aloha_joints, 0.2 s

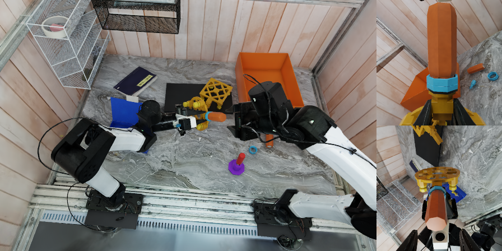R joints 51 66 77 -56 3 118, 208 -74 302, 49 52 -70, -76 -14 -64, 48. L joints -30 87 29 59 45 40, 268 8 215, 25 -97 1, -72 -20 -66, 22. Camera -186 33 894, 52 3 -85, 7 -100 1
[-0.520, 1.521, 0.514, 1.032, 0.780, 0.696, 0.24, 0.885, 1.146, 1.352, -0.982, 0.056, 2.061, 0.53]

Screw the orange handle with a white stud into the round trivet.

[-0.520, 1.520, 0.514, 1.032, 0.781, 0.696, 0.00, 0.899, 1.141, 1.364, -0.988, 0.072, 1.854, 0.53]
